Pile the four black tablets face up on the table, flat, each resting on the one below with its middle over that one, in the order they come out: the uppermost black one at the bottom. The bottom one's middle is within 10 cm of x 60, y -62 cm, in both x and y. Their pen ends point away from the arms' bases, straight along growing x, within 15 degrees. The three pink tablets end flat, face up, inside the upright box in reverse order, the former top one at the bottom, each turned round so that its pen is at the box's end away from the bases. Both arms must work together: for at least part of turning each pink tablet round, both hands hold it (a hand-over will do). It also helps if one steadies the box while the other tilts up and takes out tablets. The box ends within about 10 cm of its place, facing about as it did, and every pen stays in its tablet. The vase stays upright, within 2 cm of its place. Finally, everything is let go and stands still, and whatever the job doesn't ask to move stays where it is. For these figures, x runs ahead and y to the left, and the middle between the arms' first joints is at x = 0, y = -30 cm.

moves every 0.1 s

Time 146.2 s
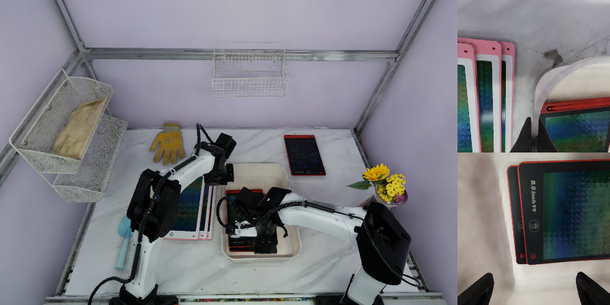C550 R531706333501600508500492600084 L499707386513596524599486501004

hold
hold
hold
R500501503502500500484
R501503505504500500484
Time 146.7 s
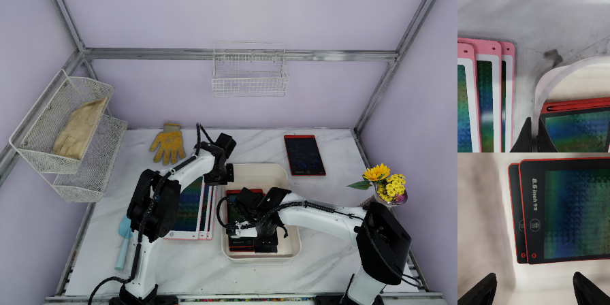C550 R531706332501600507500493600074 L499707386513596524599486501004

R501507507506499500474
R500510510508499501483
R497513511508499502489
R494513511507499503500
R492512510506499503500
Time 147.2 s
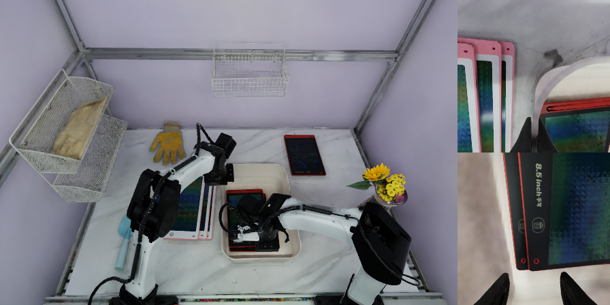C550 R533712332502600509500491600051 L499707386513596524599486501004

R492512510506499503500
R493510509505499502500
R494509508504499501500
R494508508504499501500
R495509507504499501500
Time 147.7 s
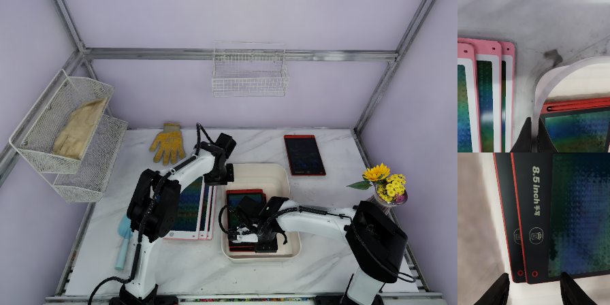C550 R532716333501599510500490599051 L499707386513596524599486501004

R496509507504499501500
R496508507504499501500
R495505507504499501500
R495502507504499501500
R496501507504499501500
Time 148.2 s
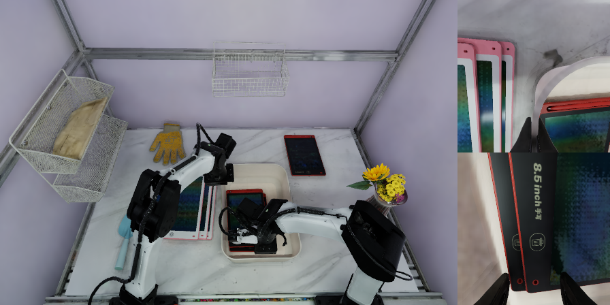C550 R532718333501599511500489599051 L499707386513596524599486501004

R496501506503499501500
R496501506503499501500
R497500506503499501500
R497500505503499500500
R498500503
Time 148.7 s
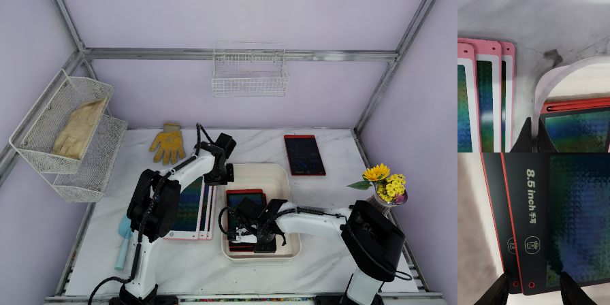C550 R532718334500599513500487599051 L499707386513596524599486501004

hold
hold
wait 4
R500499506503500501500
R499498511506500501500
R500497516508500501500
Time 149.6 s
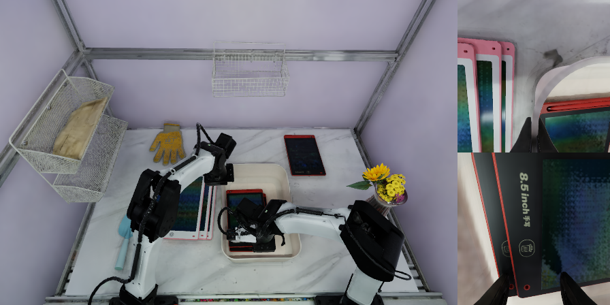C550 R531718336500599517499483599051 L499707386513596524599486501004

R501497518509500500500
R502498523507501500500
R501498528505501500500
R501501533503501500500
R499502535
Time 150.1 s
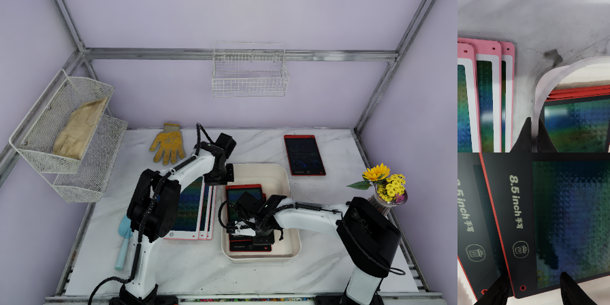C550 R531718343501598521498479598051 L499707386513596524599486501004

R499502527
R500502519
R501501520505500500500
R501499525509501500500
R502498527511502500500
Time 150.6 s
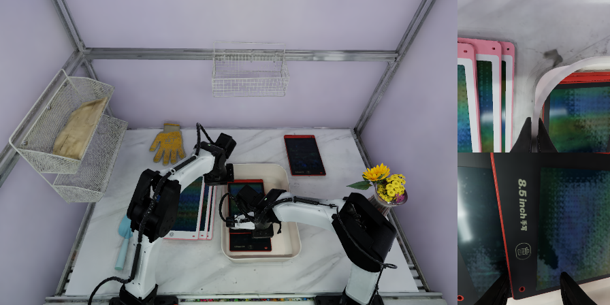C550 R531718349500597524497476597051 L499707386513596524599486501004

R501497529513502501500
R500484527519502501500
R500470529526502502500
R500459530533503502500
R496448531537503504500
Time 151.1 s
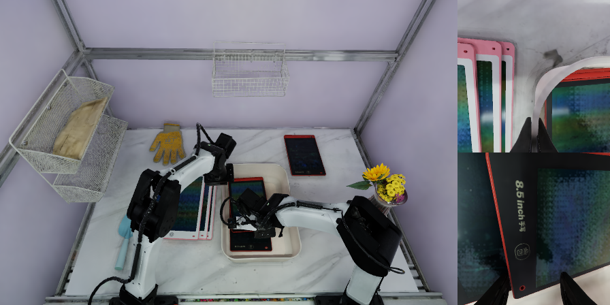C550 R533715350503593536493464593051 L499707386513596524599486501004

R494441532539503506500
R494438534541504508500
R495439532542505508495
R495439531542506509495
R495445530543507509486
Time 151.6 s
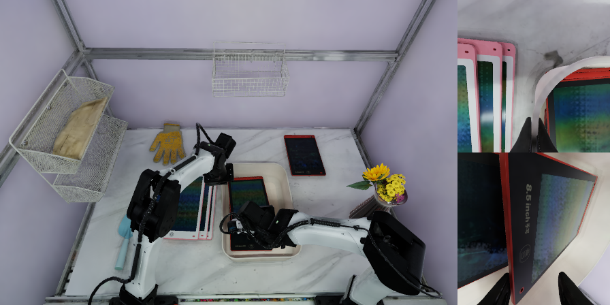C550 R532704352500575566489435575044 L499707386513596524599486502004

R496453526542506510488
R498467522533506509473
R498476519524505508479
R496476518517505509475
R496482513512504508485
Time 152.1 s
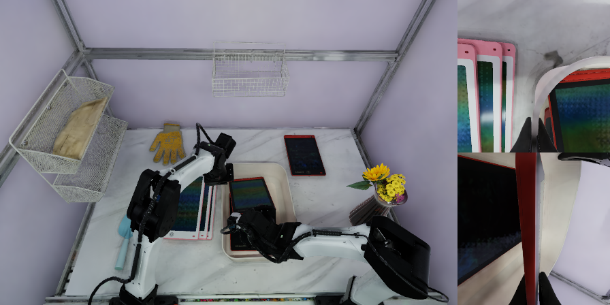C550 R532698357500553585493416553008 L499707386513596524599486502004

R499489508508503506494
R499498503503500503500
R506488500502500503500
R513477498502501503500
R513478498502501504496
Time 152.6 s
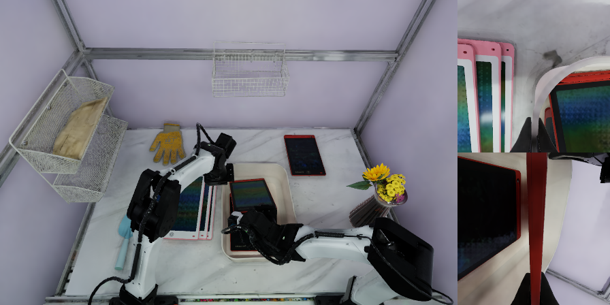C550 R533695357500550587494414550005 L499707386514596524599486501004

R510480500502501504496
R505486502502502505496 L498500500
R503490503502502504496 L498500500
R502489503503502505496 L498500500
R502488504503502506496 L498500500
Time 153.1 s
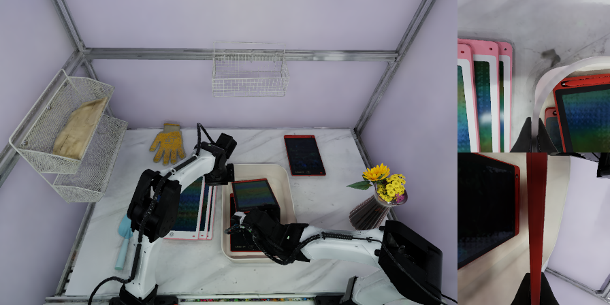C550 R534694356500551586493414551005 L499707386514596524599486500004

R501488504503502506496 L498500500
R500489504503502505496 L498500500
R498492502503501504496 L498500500
R498496502502501503496 L498500500
R499497501 L498500500
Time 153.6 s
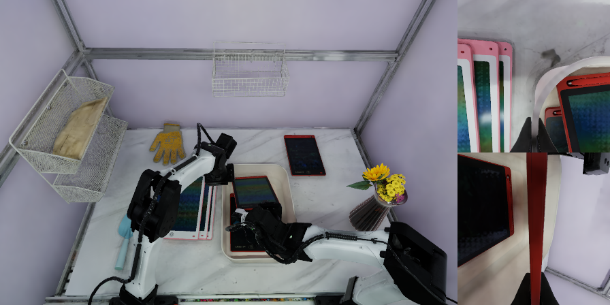C550 R535691357499549587497413549005 L499707386514596524599486500004

R500498501 L498500500
hold
hold
hold
hold
R504481498
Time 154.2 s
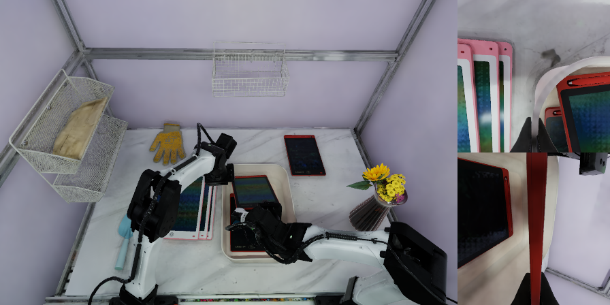C550 R534691357499548588498412548005 L499707386514596524599486500004

R507462496
R511446495
R513439496
R526460502498501497496
R537484507496501495496
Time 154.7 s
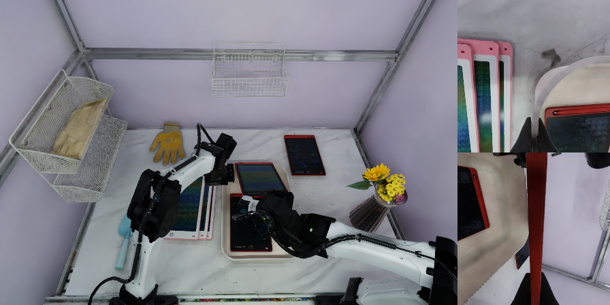C550 R540670357498544590505411544005 L499707386514596524599486500004

R543500512495500493496
R536511517494497493496
R527516522493495494496
R519516528494493496496
R511514533496492498496
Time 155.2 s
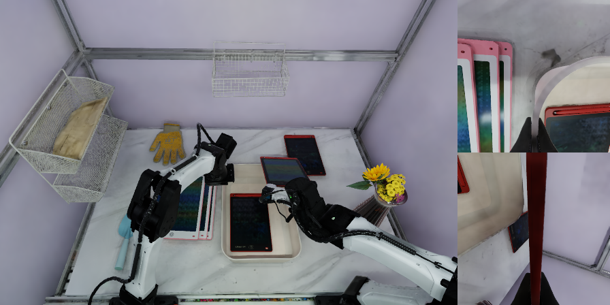C550 R559672366508548587504412548005 L499707386514596524599486500004

R506514537497491499496
R502516540497491500496
R495513528498491500496
R496510529499491501496
R499507532500491501496
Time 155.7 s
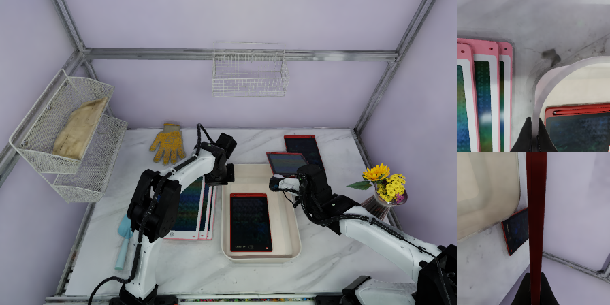C550 R566677378507551586502414551005 L499707386514596524599486500004

R506510540500492501496
R502507531500493501496
R499502532502491502496
R500498536503491502496
R505500544504491502496
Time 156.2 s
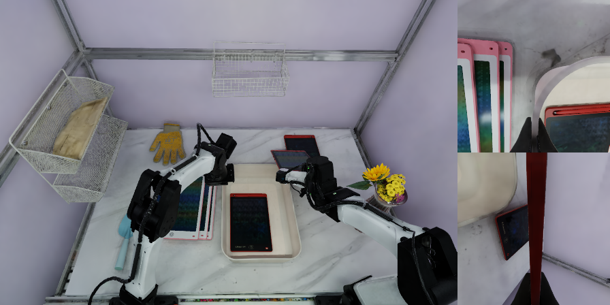C550 R574683388507553584502415553005 L499707386514596524599486500004

R503499535503493502496
R501501534503491502496
R501501536504491502496
R505504544504490502496
R503503534504492502496
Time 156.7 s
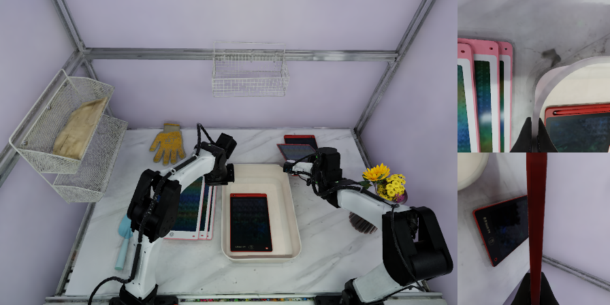C550 R582687399507553584502415553005 L499707386514596524599486500004

R504502534504491502496
R504502535504490502496
R509505543505490502496
R506504533504492502496
R506509530504491501496
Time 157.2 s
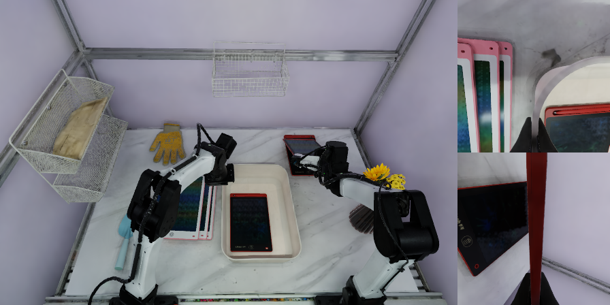C550 R590691409506552585503415552005 L499707386514596524599486500004

R505511530504490501496
R502510530504490502496
R500514522504492502514
R493515513504492501500
R488519507502492501519
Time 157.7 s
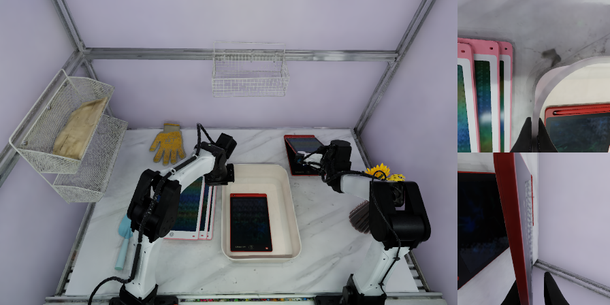C550 R594694416504548588502412548019 L499707386514596524599486500004

R488526501500492501509
R489537494498493501526
R489545490497493501522
R489543483497493501524
R490537477498493501514
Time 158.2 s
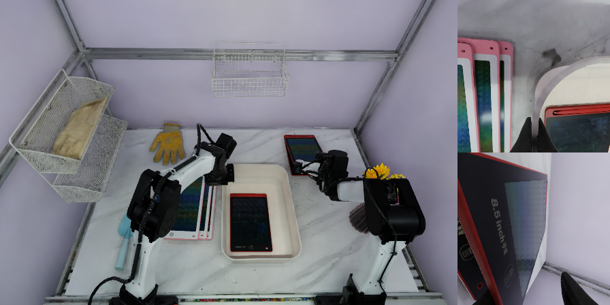C550 R594705412503548588502412548056 L499707386514596524599486500004

R490527478499493501508
R490520483500493501500
R487506483501493501500
R485498480501494500500
R485495484500494500500
